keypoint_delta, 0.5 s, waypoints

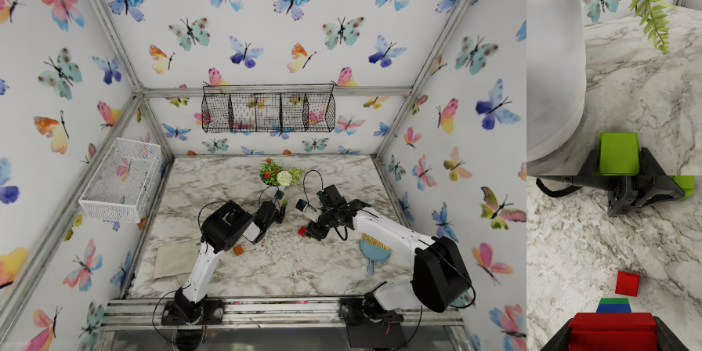R 181 792 384, -38 90 20, 54 4 84, 63. L 84 878 542, 52 36 78, 83 0 -56, 31. Camera 897, 0 78 63, 100 0 0

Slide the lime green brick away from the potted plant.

R500500499523503534479499466 L471484439475498518527498483
